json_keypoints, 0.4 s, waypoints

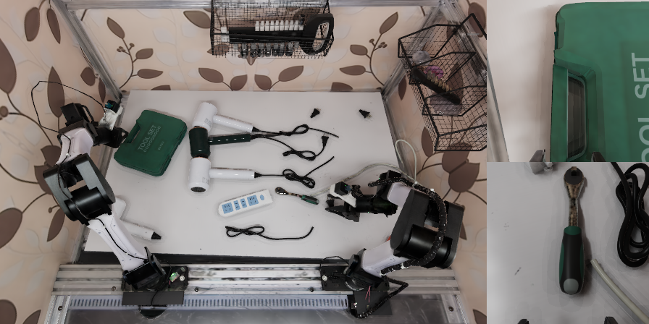R 231 -258 45, 25 76 -60, 95 -31 0, 43. L 481 470 102, 60 -22 -77, -36 -93 -1, 27. Camera -91 20 946, 47 1 -88, 0 -100 -2
{"right": {"points": [201.4, -349.4, 117.7, 200.9, -248.5, 45.5, 260.9, -268.1, 45.4]}, "left": {"points": [409.0, 496.6, 194.4, 472.1, 448.2, 101.5, 489.1, 492.2, 102.1]}}

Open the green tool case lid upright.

{"right": {"points": [208.4, -327.0, 101.6, 215.8, -228.0, 29.3, 265.2, -245.3, 29.7]}, "left": {"points": [440.0, 493.5, 166.2, 503.1, 445.4, 73.1, 520.1, 489.7, 73.9]}}
